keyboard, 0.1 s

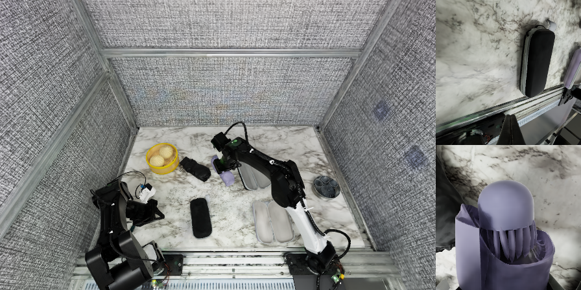R 22 832 528, -19 97 18, 89 10 45, 53. L -222 768 270, 56 82 11, 81 -57 16, 0. Camera 887, 0 77 64, 100 0 0

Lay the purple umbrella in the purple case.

R> d19 f1 s27 k1 e2 l1 x5
